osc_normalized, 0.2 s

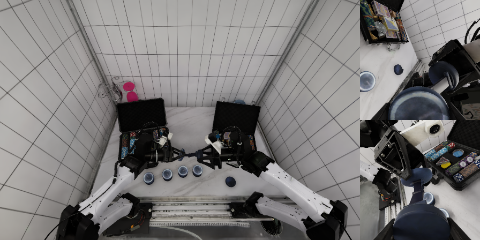R 181 -38 268, 14 91 -39, 90 -28 -33, 57. L 196 58 252, 14 -96 -25, -35 -29 89, 61. Camera -122 66 892, 64 -1 -77, -1 -100 0

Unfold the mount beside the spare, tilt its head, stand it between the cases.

[0.001, -0.001, -0.065, 0.236, -0.037, 0.002, 0.64, -0.002, -0.008, -0.006, -0.229, 0.039, 0.005, 0.56]
